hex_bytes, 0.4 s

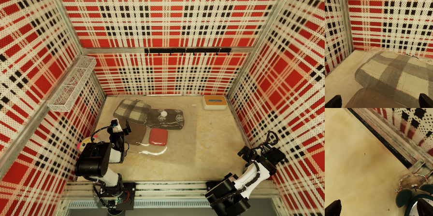R 512 778 271, 30 80 51, 74 14 -66, 91. L -285 747 485, -19 6 98, 98 -6 20, 92. Camera 892, 0 77 63, 100 0 0

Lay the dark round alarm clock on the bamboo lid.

6BA9A570979A83470F013800800800800800800000
